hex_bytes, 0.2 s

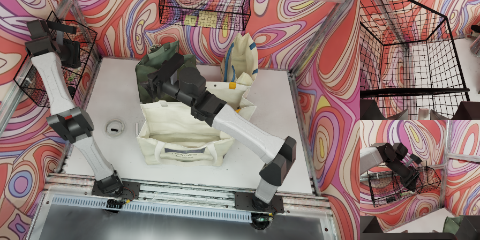R -107 578 466, -83 2 55, 55 0 83, 39. L -427 673 627, 6 71 70, 98 11 -19, 36. Camera 961, 1 88 48, 100 -1 0

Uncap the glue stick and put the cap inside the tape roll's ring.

80080080080080080079A7B280C8377D47D27DC812
